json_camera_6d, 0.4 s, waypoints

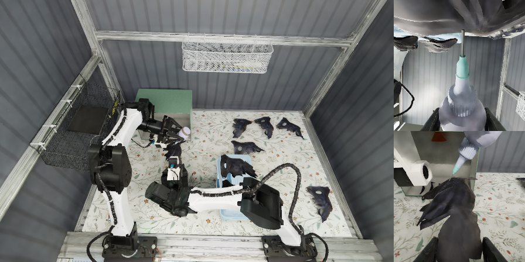R -85 152 813, 0 -59 81, 100 -1 -1, 46. L -64 14 792, 94 28 21, 6 -74 67, 43. Camera 877, 1 -62 -78
{"right": {"position": [-0.085, 0.152, 0.813], "rotation": [-0.010, -0.806, -0.591, 1.000, -0.007, -0.008], "gripper": 0.046}, "left": {"position": [-0.064, 0.014, 0.792], "rotation": [-0.344, 0.616, 0.709, 0.063, -0.738, 0.672], "gripper": 0.043}}

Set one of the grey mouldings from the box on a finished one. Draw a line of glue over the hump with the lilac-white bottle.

{"right": {"position": [-0.084, 0.151, 0.812], "rotation": [-0.010, -0.804, -0.595, 1.000, -0.003, -0.012], "gripper": 0.041}, "left": {"position": [-0.060, 0.025, 0.786], "rotation": [-0.353, 0.621, 0.700, 0.063, -0.731, 0.680], "gripper": 0.038}}
